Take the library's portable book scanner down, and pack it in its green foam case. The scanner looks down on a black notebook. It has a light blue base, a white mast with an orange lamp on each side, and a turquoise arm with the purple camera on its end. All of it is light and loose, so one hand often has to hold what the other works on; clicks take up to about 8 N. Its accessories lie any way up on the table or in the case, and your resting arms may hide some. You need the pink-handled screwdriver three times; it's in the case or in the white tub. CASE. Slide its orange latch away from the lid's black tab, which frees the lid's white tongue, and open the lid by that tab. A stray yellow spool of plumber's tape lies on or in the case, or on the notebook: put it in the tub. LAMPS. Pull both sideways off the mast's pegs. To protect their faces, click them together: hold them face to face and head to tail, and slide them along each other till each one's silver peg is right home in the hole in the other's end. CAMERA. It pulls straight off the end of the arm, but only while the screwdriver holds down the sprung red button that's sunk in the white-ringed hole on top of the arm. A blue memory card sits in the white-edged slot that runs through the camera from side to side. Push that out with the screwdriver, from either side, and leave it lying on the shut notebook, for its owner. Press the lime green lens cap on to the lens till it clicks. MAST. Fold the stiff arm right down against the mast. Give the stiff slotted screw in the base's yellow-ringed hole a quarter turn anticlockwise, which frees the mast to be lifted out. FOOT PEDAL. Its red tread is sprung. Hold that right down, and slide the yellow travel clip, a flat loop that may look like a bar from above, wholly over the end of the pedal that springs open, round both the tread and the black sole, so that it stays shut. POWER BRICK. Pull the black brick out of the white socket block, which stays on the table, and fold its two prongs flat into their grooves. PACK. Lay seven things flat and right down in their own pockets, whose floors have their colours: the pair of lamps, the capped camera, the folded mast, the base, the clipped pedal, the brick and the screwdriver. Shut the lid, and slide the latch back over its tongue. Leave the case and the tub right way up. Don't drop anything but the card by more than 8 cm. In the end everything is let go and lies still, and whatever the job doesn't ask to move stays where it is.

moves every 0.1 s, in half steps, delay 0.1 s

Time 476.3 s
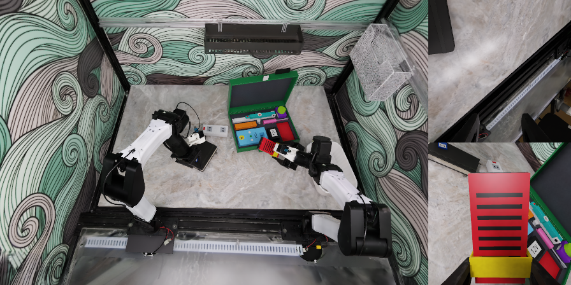C560 R562709365437549560542456580059 L480702343547582467573443463045

R573522543465542507490
R569526542462544505490
R567530540458544506490
R565532541458544506490
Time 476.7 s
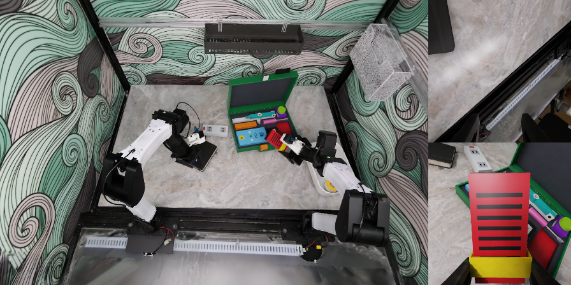C560 R571710372446555564558469576059 L480702343547582467573443463045

R563532541458546506490
R556532538456544504490
R549534536454544505490
R545532534454544505490
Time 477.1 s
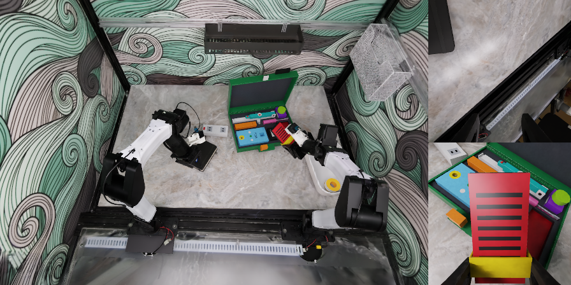C560 R578713379456564563572484567059 L480702343547582467573443463045

R542534531454544503490
R538534530452544503490
R531534527451542501490
R525532524449542501490
